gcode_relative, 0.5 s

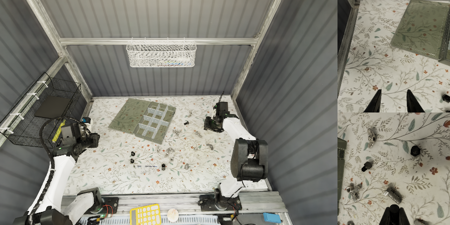R 395 -293 103, 46 20 -86, -19 -93 -32, 13. L 294 342 169, 70 0 -72, 0 -100 0, 35. Camera -124 -50 874, 63 -1 -77, -2 -100 -1

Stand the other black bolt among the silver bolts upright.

T1 G91 G1 X19.5 Y-27.2 Z1.6 A-15.0 B-28.5 C12.0 S0.0
T2 G91 G1 X0.0 Y0.0 Z0.0 A0.0 B0.0 C0.0 S35.7
